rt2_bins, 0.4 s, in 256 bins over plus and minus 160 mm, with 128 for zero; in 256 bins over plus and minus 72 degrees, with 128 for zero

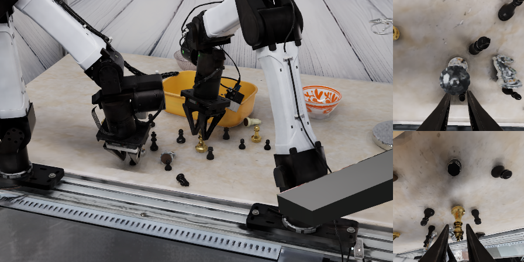R 249 -29 50, -15 8 -98, -50 -87 0, 32. L 142 102 21, 34 2 -94, 1 -100 -2, 28. Camera -965 -406 731, 84 27 -47, 30 -95 0

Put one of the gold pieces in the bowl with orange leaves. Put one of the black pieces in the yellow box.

0 128 128 127 128 128 128 173 128 128 128 128 128 128 184
